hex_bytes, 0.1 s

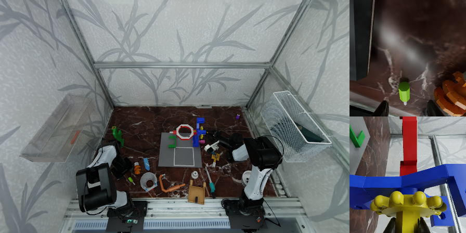R 192 755 497, -85 -2 53, 2 -100 -1, 24. L -270 849 272, 18 97 -17, 69 0 72, 41. Camera 894, 0 77 64, 100 0 0

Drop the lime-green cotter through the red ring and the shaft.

800800800800800800FFF803808820800800800918
